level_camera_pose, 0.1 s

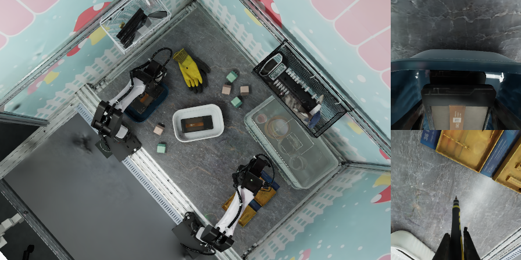R 206 1365 -137, -1 100 -1, -31 -2 -95, 15. L -215 1463 283, 1 100 1, 77 0 -64, 73. Camera 1517, 0 100 5, 100 0 0
R552841216499600499469498405015 L446866321501600501577500436073

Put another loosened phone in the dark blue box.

R552841216498600498468498405000 L446870319500600499577500436037
